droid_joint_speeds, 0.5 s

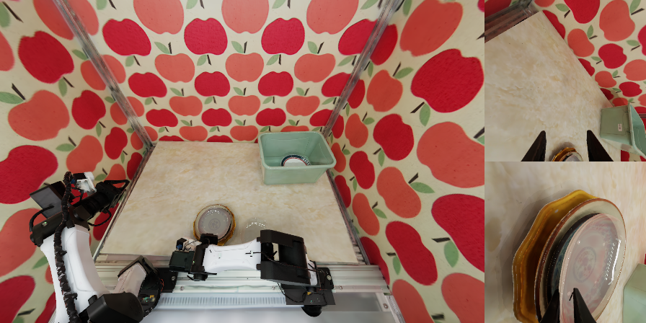R joints 86 115 77 -43 41 0, 138 81 53, 66 6 -74, 74 -17 65, 15. L joints 43 53 57 -45 43 -26, 263 385 266, 86 -14 -49, 32 -60 73, 40. Camera -53 -54 793, 63 0 -77, 0 -100 0

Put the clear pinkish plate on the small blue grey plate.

[0.10, -0.03, 0.14, -0.26, 0.01, 0.13, 0.83, 0.00, 0.00, 0.00, 0.00, 0.00, 0.00, 0.57]
